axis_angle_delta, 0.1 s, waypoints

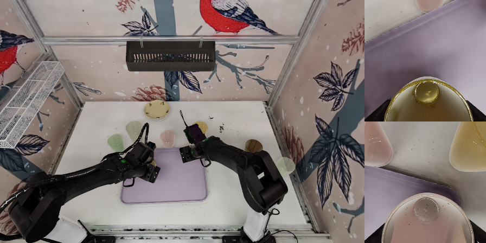R 373 -104 59, 44 14 -89, 31 -95 1, 85. L 288 99 62, 43 -19 -88, -42 -91 -1, 87. Camera -113 -54 881, 64 0 -77, 0 -100 0

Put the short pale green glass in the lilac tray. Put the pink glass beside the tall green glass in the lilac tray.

right position: 0.6 0.3 5.9; rotation: 0.59 -0.80 0.07 1.5; gripper: 8.8
left position: 0.2 -0.1 2.3; rotation: -0.88 -0.39 -0.28 0.5; gripper: 8.8
